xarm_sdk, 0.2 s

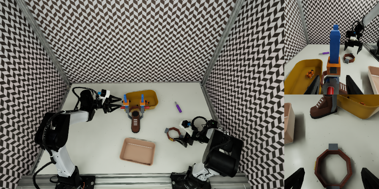R 254 -276 69, 43 75 -50, 87 -50 -1, 93. L 380 81 213, 6 -100 0, -100 -6 -1, 43. Camera -114 -56 892, 63 0 -77, -1 -100 -1
right.set_servo_cartesian([253.6, -276.2, 69.1, -179.4, -60.0, 59.7])
right.set_gripper_position(846)
left.set_servo_cartesian([380.3, 80.6, 213.1, -98.8, -89.3, -167.8])
left.set_gripper_position(391)

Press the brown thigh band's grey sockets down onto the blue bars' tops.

right.set_servo_cartesian([256.4, -273.0, 61.1, -179.0, -60.1, 59.3])
right.set_gripper_position(847)
left.set_servo_cartesian([380.5, 75.5, 212.7, -101.3, -89.3, -165.7])
left.set_gripper_position(396)
